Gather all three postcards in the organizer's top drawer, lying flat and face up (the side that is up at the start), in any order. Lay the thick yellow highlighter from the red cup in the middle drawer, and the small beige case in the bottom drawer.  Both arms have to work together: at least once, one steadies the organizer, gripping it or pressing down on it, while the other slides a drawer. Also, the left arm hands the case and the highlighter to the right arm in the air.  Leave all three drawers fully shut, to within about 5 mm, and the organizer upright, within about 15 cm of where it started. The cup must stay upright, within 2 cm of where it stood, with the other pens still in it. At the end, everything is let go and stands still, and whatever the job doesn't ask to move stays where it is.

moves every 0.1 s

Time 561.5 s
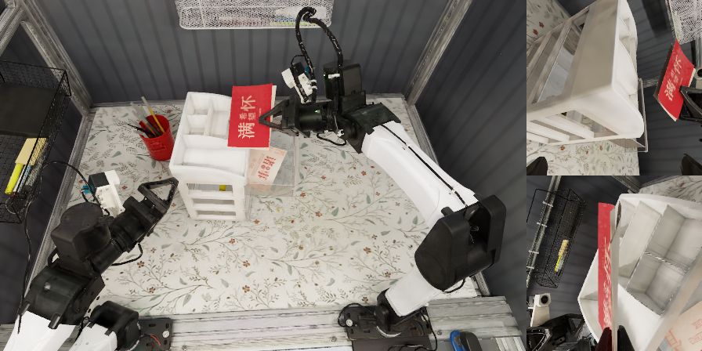C559 R501637367411537526544582536002 L451649329545530584551414503096

R543501488488503497499
R535505487484504497499
R522506484485502498499
R516508484484502499499
R513509487484503500499
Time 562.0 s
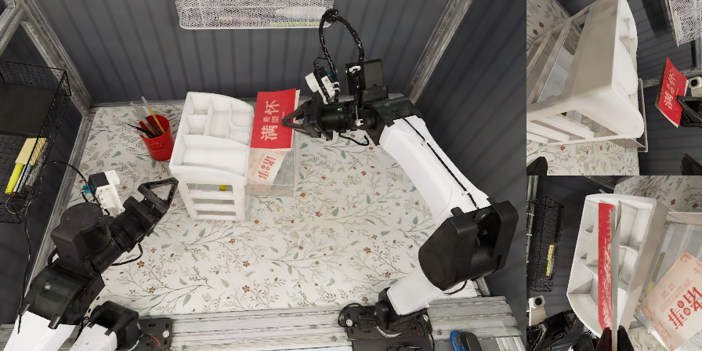C559 R512640367414544527550584522002 L451649329545530584551414503096

R512509489484504501499
R510508492485504501499
R509508492486504501499
R508508493486504501499
R508509495487504501499
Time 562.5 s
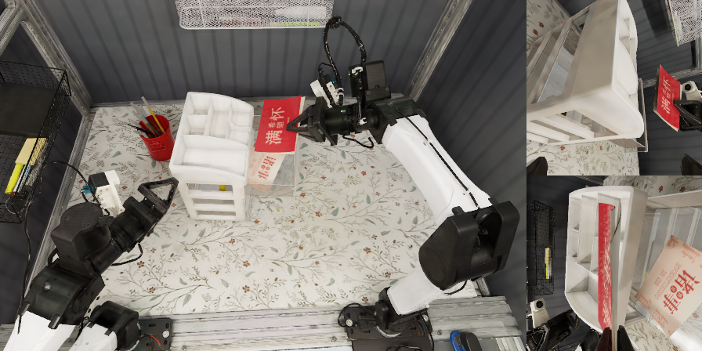C559 R515643366416549525552585509002 L451649329545530584551414503096

R509510496487504500499
R509511496487504500499
R507508496489503500499
R506505495491502500499
R504503496493502501499
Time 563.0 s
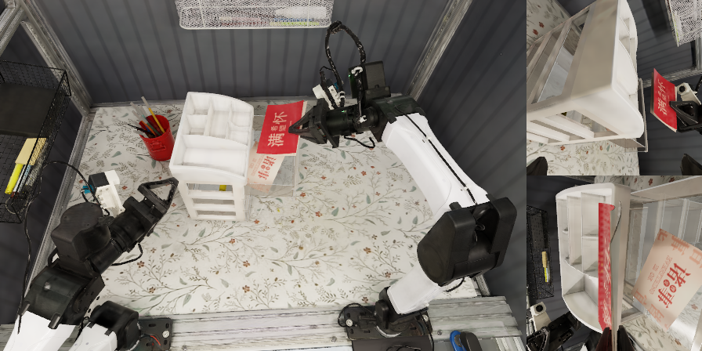C559 R516646366417551523553585501002 L451649329545530584551414503096

R504502496494502501499
R504502496495502501499
R504502496495501501499
R504502496496501501499
R502501495497500501499
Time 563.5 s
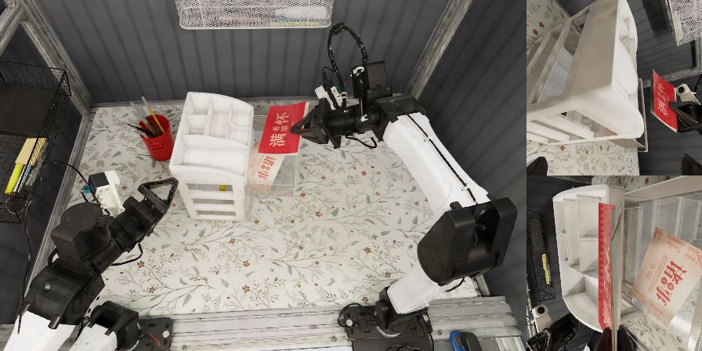C559 R517646366418552523553585497002 L451649329545530584551414503096

R500501496
R499500496
R499500496
R499500497
R500500497
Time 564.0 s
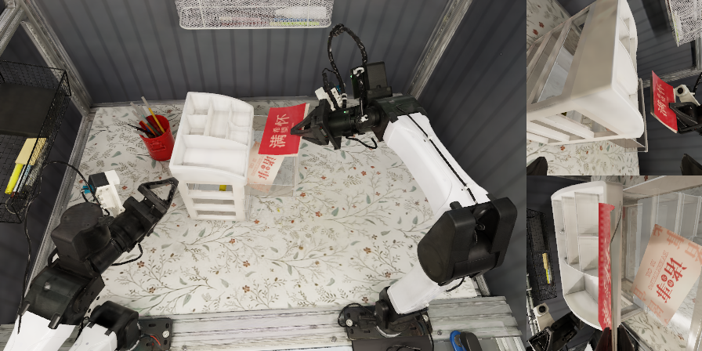C559 R517647365417552522552585496002 L451649329545530584551414503096

R500499498
R500498499
R500498499
R500498499
R500498500
R500497500
R500497500
R500498500
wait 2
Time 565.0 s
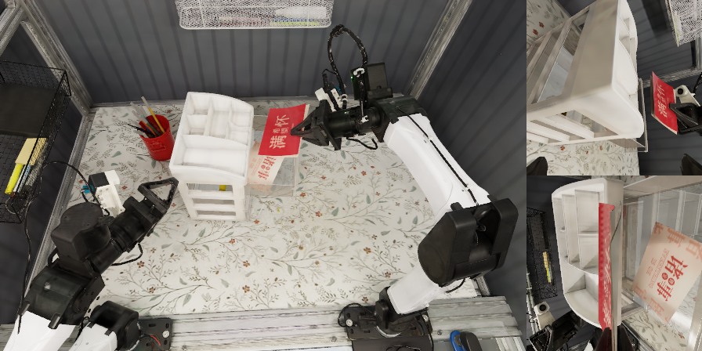C559 R517646365417551521552585496002 L451649329545530584551414503096

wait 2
R498513499498499496499
R495527497497497492499
R492541496495496488499
R489554495493495485499
R492548498493496488499
R489546501493497488499
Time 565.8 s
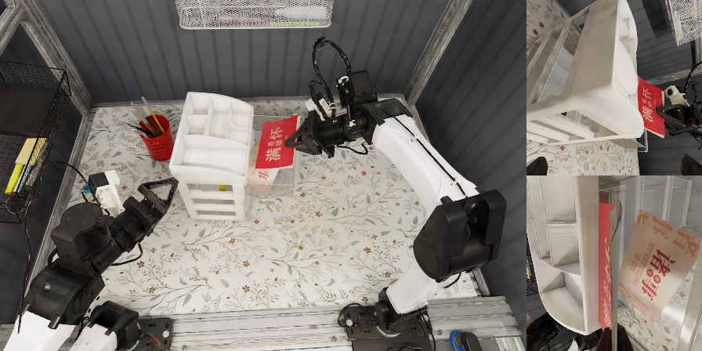C559 R514654363421559516559581497002 L451649329545530584551414503096

R485540503494498487499
R479535503495498489499
R476530504496498491499
R479520507498500495499
R479514510500502497499
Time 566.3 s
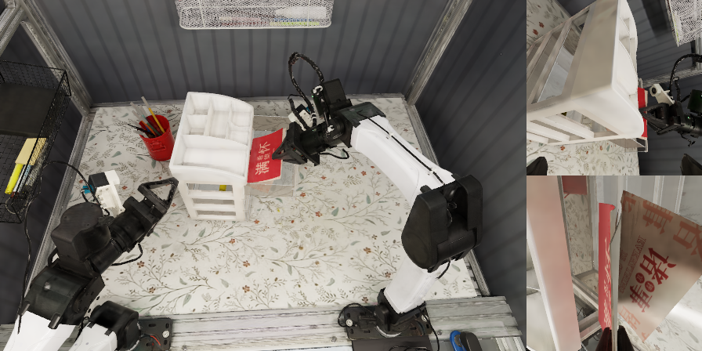C559 R506665361426567509567575496002 L451649329545530584551414503096

R485509511
R490508511
R495508511499502496514
R495507510499502494512
R495508508499502492518
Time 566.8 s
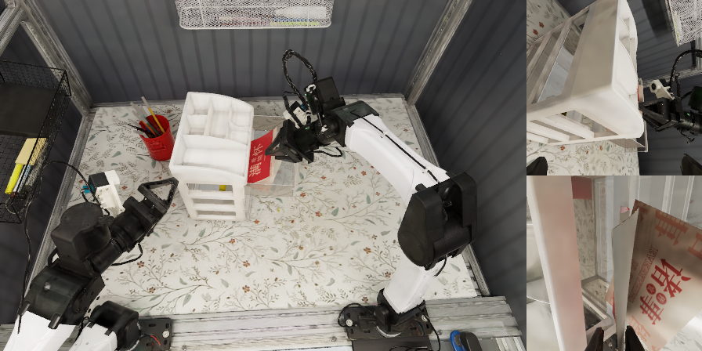C559 R503664363427567511567574497015 L451649329545530584551414503096

R496510504497501491509
R501515502496502486507
R506518502495502482500
R511521501495502478500
R513523499495501477500
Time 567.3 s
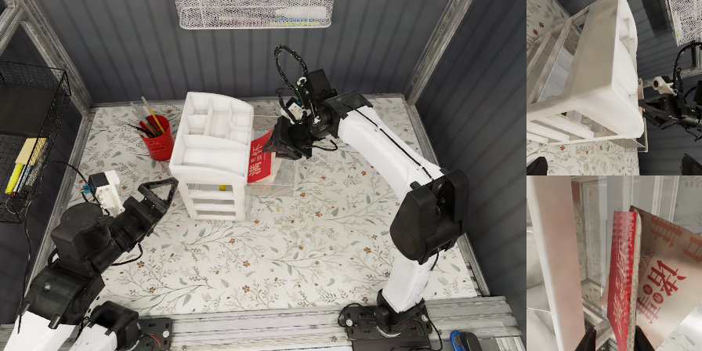C559 R503664364434575511575566496023 L451649329545530584551414503096

R515525498495501476505
R516526497495501475505
R517526497495500474505
R517525497495500474500
R518509497498501479496
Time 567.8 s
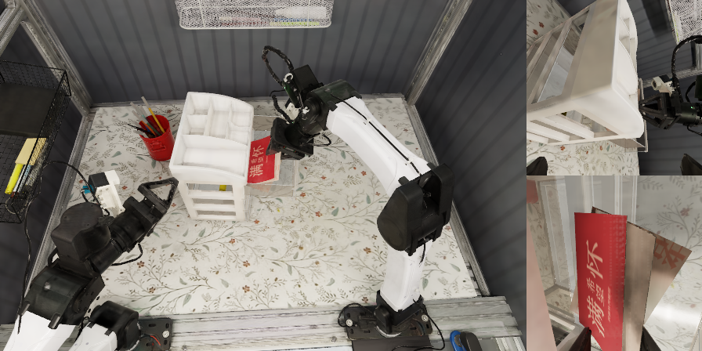C559 R507667364454588510588547494030 L451649329545530584551414503096

R518493496501502484500
R523477498505504495490
R527468500508505503492
R529466499509505509490
R528466502510505512494
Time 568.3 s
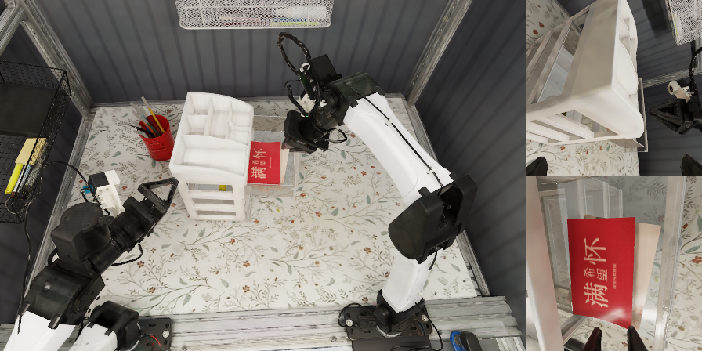C559 R517656363456588520588546492014 L451649329545530584551414503096

R515480503507502509500
R502494504504499505500
R496504504
R496507503
R497506503
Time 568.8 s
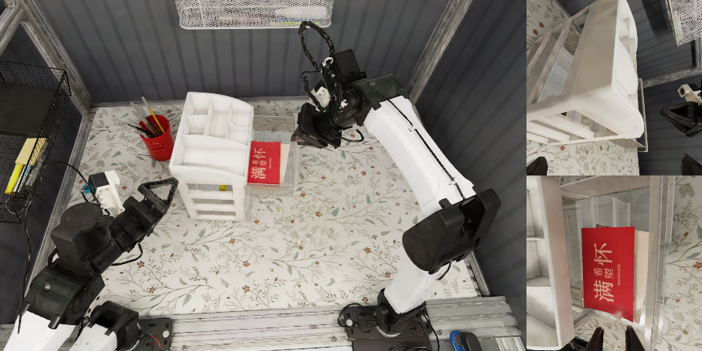C559 R520652364450583525585553493013 L451649329545530584551414503096

R498506503
R498506502
R498506502
R499505501
R499505501
R499504501
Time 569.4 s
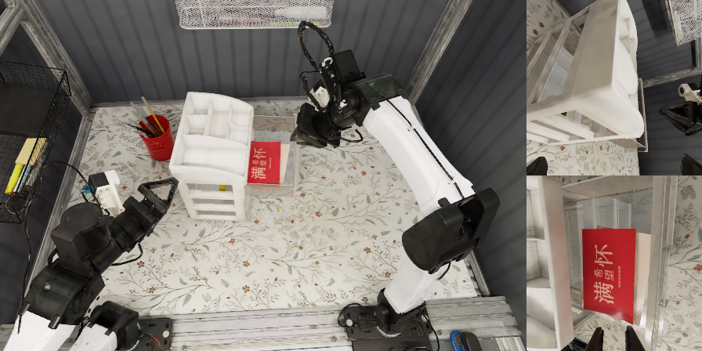C559 R519652364450583525585553494013 L451649329545530584551414503096

R499504501
R500502501
hold
hold
hold
R509497495503499503500
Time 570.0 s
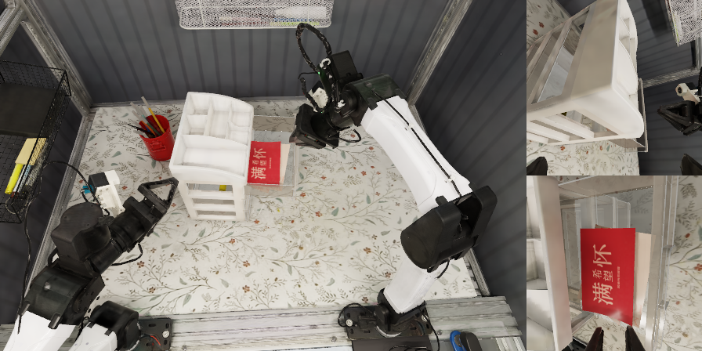C559 R519653364450583524585552494013 L451649329545530584551414503096

R518495489507498507500
R530495484510500510494
R538487484514503512494
R528481491516503511500
R515495494513503510500
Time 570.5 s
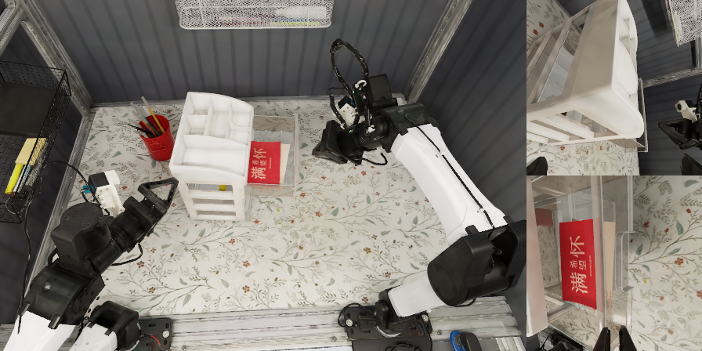C559 R532657358446578531581559493005 L451649329545530584551414503096

R506513495509503509500
R504524493505503509500
R495523494504504509500
R487517498505505509500
R484510499505505509500
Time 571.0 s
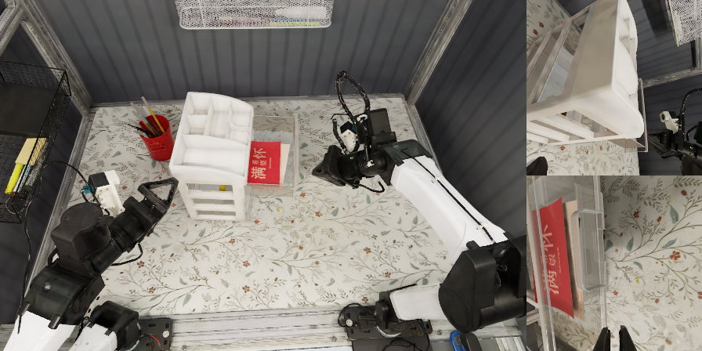C559 R532672353442575532577563490005 L451649329545530584551414503096

R472499503506504509500
R464489508507504510500
R456484510508504510500
R456486511507505510500
R457490512505506509500
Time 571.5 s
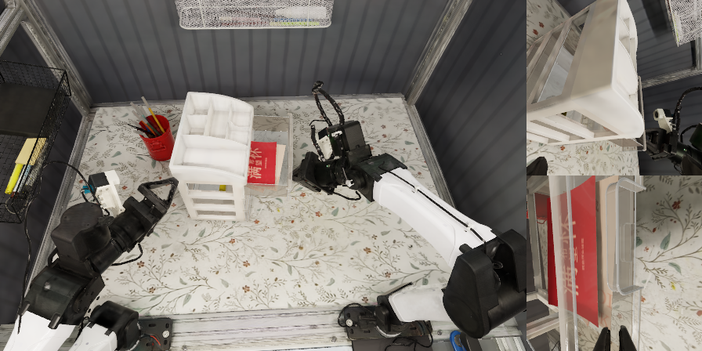C559 R516673352436568536571570494004 L451649329545530584551414503096

R456492512504506509500
R456494510504506509500
R456494509503505509500
R460495508503504507500
R464495507502504506500
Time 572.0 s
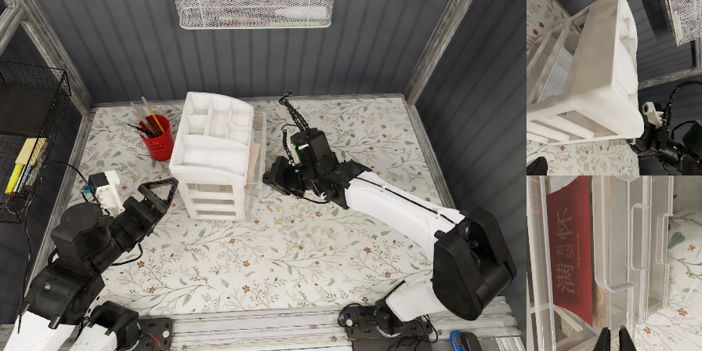C559 R500675352433565537568573494004 L451649329545530584551414503096

R472491508503504505500
R477484511504504506500
R479481511504503506500
R479481511504502505500
R484481510504502505500
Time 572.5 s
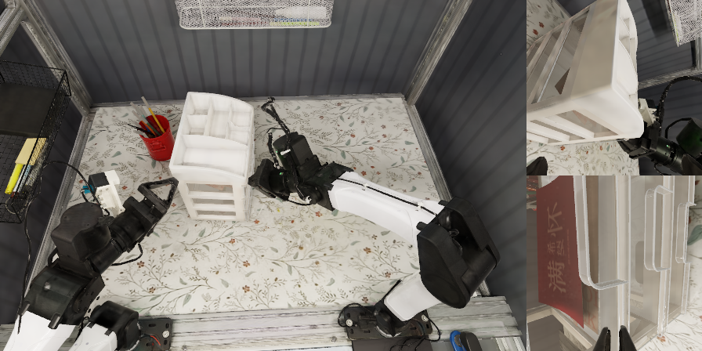C559 R491677351433565536568573493004 L451649329545530584551414503096

R489481509504502505500
R493482508504502505500
R493482508504502505500
R501480508504502505500
R509479507504502506500
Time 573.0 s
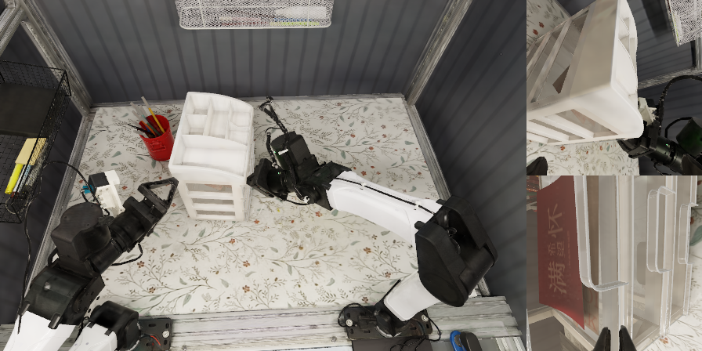C559 R491677352433565537567574492004 L451649329545530584551414503096

R522473508504501505506
R533468507504500504506
R543456509503499502540
R545450509501498500540
R539446510501496499540
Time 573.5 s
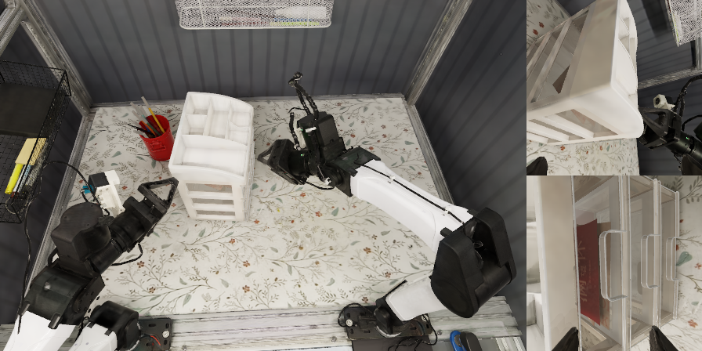C559 R504664360432561542564576493052 L451649329545530584551414503096

R534447507500495499540
R521468496498495499540
R511488489496495498521
R505504486495496498506
R503503488496497499500
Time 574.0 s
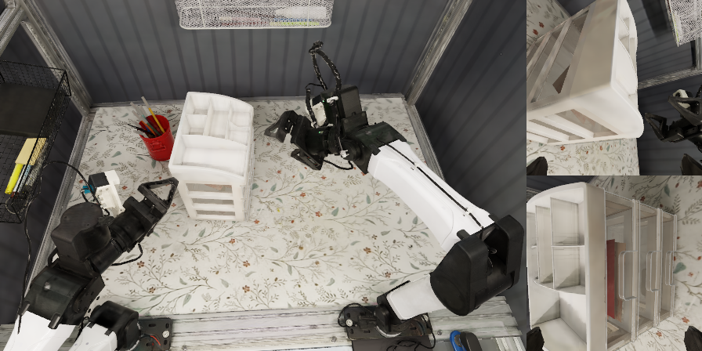C559 R510653363432561541565576494096 L451649329545530584551414503096

R502499491498498500500
R502498493
R502497494
R502496496
R502495497
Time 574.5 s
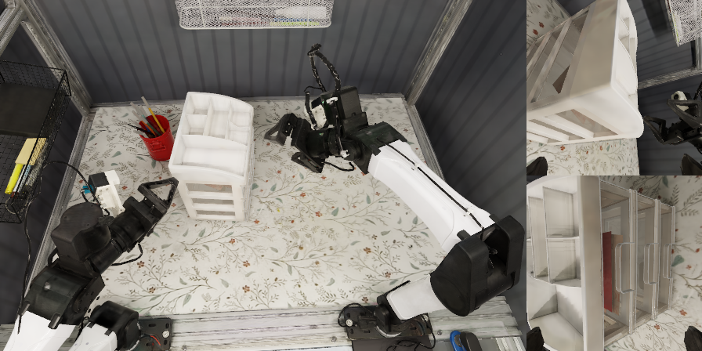C559 R510654361432562538565576494096 L451649329545530584551414503096

R502496499
R501498500
hold
hold
hold
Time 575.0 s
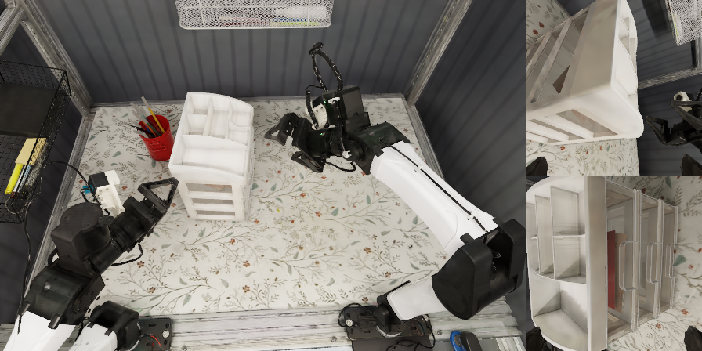C559 R510653360431561539565576495096 L451649329545530584551414503096

hold
hold
hold
hold
hold
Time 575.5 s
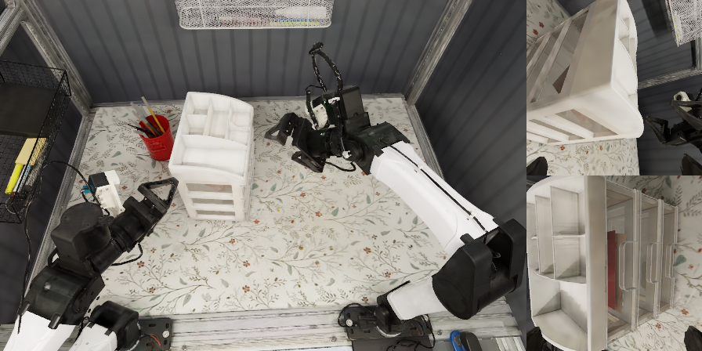C559 R510653360431561539565576495096 L451649329545530584551414503096

hold
hold
hold
hold
hold
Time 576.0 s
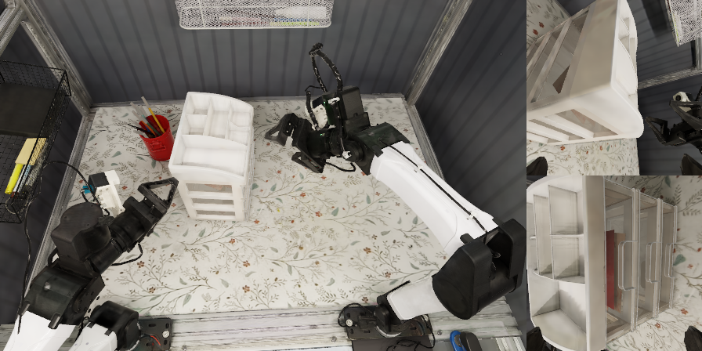C559 R510653360431561539565576495096 L451649329545530584551414503096

done
